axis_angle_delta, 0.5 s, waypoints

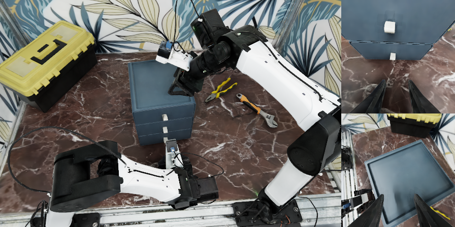R 322 -44 261, 20 60 -77, 95 -32 -1, 63. L 183 -28 46, 86 5 -52, 10 -99 5, 44. Camera -121 1 777, 55 -4 -83, -7 -100 0

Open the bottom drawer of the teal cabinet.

right position: 0.0 -0.2 0.3; rotation: -0.28 -0.59 -0.76 0.5; gripper: 6.3
left position: 0.4 1.0 0.2; rotation: 0.93 -0.36 0.05 4.1; gripper: 4.4
